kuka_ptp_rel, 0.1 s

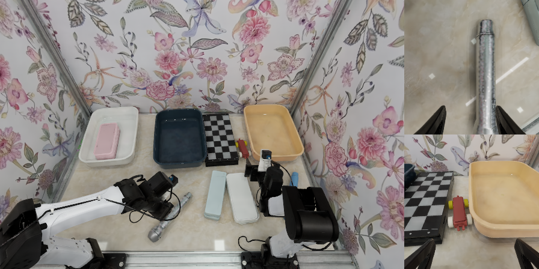R joints -3 90 15 58 -2 -2, 372 -314 99, 96 -1 -28, 0 -100 1, 94. L joints -54 78 49 -41 -4 -15, 180 81 84, 24 -21 -95, -62 -79 2, 59. Camera -138 -58 888, 64 -1 -77, -1 -100 1

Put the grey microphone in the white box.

L: PTP_REL {A1 -1.26, A2 0.42, A3 -0.04, A4 0.13, A5 -0.53, A6 -1.03}
L: GRIP(58.5)
